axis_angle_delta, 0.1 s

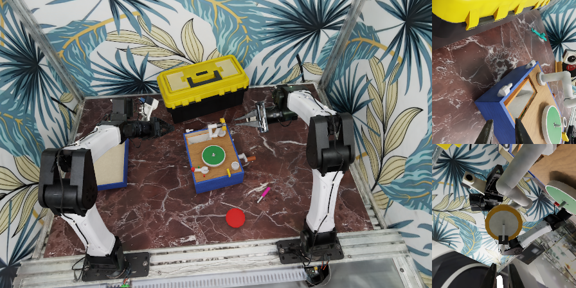R 382 -113 213, -7 99 -9, -77 -11 -63, 15. L 429 131 138, 35 -77 -54, -33 -64 69, 25. Camera -139 -7 882, 55 -3 -84, -8 -100 -1

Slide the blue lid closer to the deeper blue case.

right position: 0.0 0.0 0.0; rotation: 0.99 0.13 -0.09 0.1; gripper: 1.4
left position: -1.1 5.9 -2.3; rotation: 0.14 0.69 0.71 24.8; gripper: 2.4
